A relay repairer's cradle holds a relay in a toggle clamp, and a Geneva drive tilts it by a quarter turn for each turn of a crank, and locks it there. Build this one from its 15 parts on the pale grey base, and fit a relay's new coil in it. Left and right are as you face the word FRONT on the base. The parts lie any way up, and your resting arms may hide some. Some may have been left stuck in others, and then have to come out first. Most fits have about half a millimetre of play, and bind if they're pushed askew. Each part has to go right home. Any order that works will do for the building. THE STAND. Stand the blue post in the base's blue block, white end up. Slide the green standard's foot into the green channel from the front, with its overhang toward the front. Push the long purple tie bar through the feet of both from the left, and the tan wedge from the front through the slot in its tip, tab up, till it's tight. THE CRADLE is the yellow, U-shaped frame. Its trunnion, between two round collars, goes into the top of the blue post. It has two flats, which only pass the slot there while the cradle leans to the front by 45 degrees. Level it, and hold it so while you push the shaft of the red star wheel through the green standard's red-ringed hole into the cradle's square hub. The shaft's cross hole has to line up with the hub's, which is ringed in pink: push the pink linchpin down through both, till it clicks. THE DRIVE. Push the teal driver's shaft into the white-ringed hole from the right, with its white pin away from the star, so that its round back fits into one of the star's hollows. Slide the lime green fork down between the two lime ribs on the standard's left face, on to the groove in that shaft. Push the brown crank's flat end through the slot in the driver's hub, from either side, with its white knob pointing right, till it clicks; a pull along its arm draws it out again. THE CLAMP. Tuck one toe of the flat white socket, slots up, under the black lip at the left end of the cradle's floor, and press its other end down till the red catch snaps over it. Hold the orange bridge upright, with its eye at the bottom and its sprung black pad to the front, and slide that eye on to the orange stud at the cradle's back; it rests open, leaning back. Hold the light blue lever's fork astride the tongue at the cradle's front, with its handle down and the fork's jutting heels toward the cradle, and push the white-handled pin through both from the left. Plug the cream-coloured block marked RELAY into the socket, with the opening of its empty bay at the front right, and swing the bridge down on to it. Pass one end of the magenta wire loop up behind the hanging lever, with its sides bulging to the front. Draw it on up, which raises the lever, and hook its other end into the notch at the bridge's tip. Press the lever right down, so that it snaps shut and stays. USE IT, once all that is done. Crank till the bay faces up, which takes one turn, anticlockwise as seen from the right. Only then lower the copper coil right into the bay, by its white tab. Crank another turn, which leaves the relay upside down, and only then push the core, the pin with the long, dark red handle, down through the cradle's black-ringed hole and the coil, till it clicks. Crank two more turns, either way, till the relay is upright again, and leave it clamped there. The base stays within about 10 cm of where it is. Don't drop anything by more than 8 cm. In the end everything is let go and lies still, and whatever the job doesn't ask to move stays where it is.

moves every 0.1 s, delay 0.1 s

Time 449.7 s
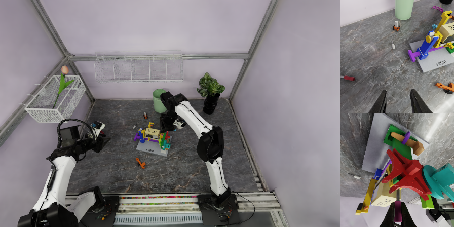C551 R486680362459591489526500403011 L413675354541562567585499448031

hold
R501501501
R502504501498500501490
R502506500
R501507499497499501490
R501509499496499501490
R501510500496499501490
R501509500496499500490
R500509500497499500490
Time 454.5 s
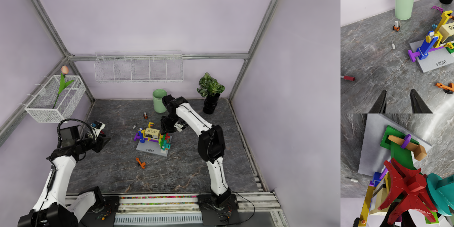C551 R486685362455588486525497403011 L413675354541562567585499448031

R499511501502498497490
R498509500502498498490
R497508500501499498490
R497508500
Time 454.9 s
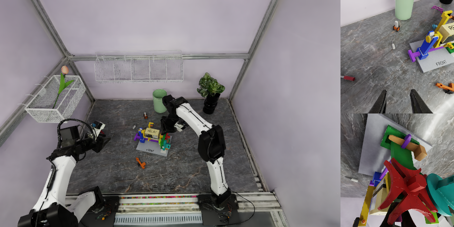C551 R486685362455588486525498403011 L413675354541562567585499448031

R497508500
R497508500
R497508500
R497509500
R497508500
R497508500
R497508500
R497508500
R497508500
R497508500
R497508500
R497508500
R499504499500499499514
R501500499499500500510
R504494499499500500507
R509488497
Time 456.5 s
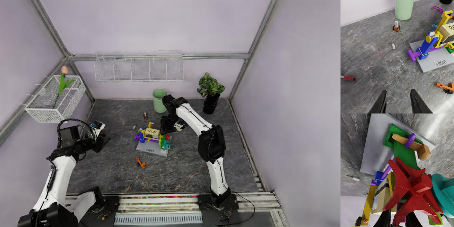C551 R486685363454588487525499403021 L413675354541562567585499448031

R512483498498499498500
R513479498
R513477500
R513477499
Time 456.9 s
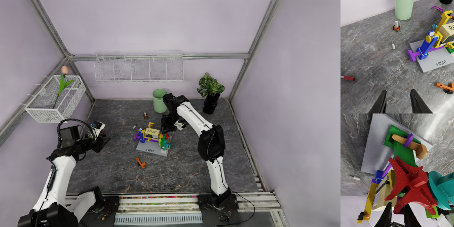C551 R487683363455588487526498403020 L413675354541562567585499448031

R510483497
R508488496
R506492494
R505492496
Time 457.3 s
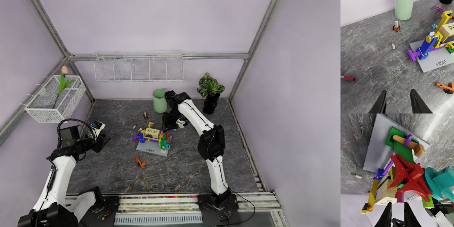C551 R489680364455588486526498403020 L413675354541562567585499448031

R504492497
R504492498
R503493498
R503495499
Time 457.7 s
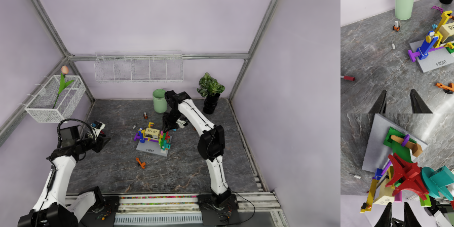C551 R489679363456588485526497404020 L413675354541562567585499448031

R502497499
R501498499
hold
hold
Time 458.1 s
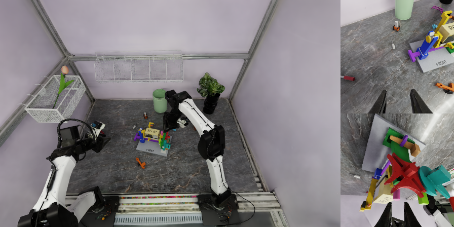C551 R490678363456589485526497404020 L413675354541562567585499448031

hold
R501498500504496497537
R503498499507492494537
R507497501512487491519
R511499503515483490500
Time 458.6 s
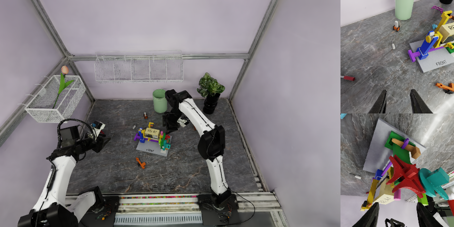C551 R491677364459590487529500404056 L413675354541562567585499448031

R514505507517481489500
R518507512520481489500
R524510514521481489500
R527508516522480490500
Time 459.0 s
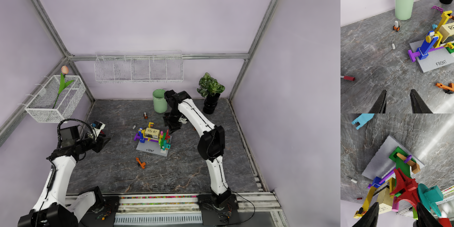C551 R496681365471595493545507411056 L413675354541562567585499448031

R530505520524480491500
R532506523524480492500
R535509526525480491500
R536511528525480491500
